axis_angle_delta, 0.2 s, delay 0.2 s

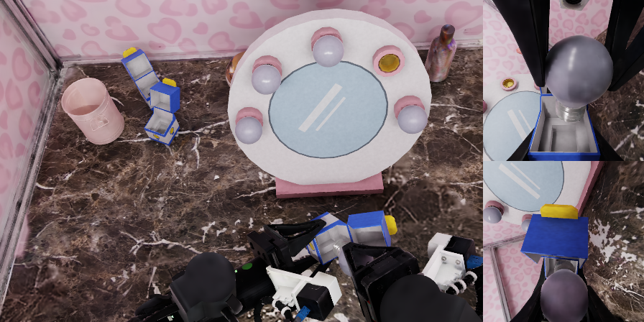R 200 -46 212, 67 50 -55, -49 -26 -83, 42. L 240 -3 179, 58 -80 -14, -58 -28 -77, 46. Camera 4 1 856, 47 15 -87, 7 -99 -13

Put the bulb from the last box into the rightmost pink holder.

right position: -1.8 -1.2 7.7; rotation: -0.64 -0.49 0.59 9.8; gripper: 3.6
left gripper: 4.4
